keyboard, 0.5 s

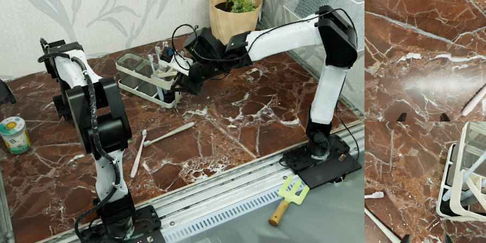R -21 800 972, -64 68 36, 29 -21 93, 29. L -282 807 823, -7 99 14, 91 1 41, 29. Camera 968, 0 70 71, 100 0 0

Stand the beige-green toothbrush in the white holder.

R> a6 f11 s15 k2 q15 l15
